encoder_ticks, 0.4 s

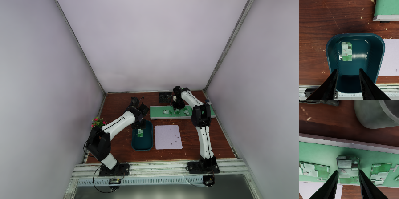R joints 12 137 122 -71 1 4, 464 -204 54, 2 0 -100, 14 -99 0, 44. L joints -35 95 73 -62 -6 -35, 269 132 115, 13 1 -99, -1 -100 -1, 47. Camera -106 35 898, 64 1 -77, -2 -100 -3
2189,3604,3434,1245,2064,2095,44,1649,3124,2883,1343,1983,1649,47

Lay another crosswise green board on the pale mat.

2232,3507,3359,1217,2063,2163,42,1773,3049,2866,1435,1987,1856,48
